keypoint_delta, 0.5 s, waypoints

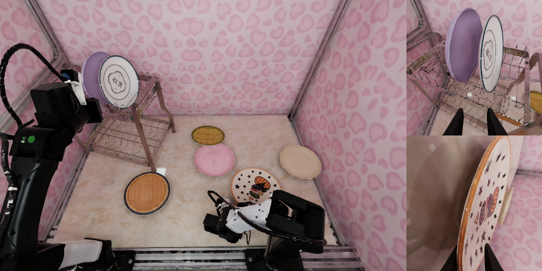R 184 834 315, 50 53 68, 26 -85 46, 26. L -353 425 492, -11 36 92, 99 0 12, 30. Camera 873, 0 77 64, 100 1 0

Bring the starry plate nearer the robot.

R487475469503506495507498498 L500500500504500501495500500
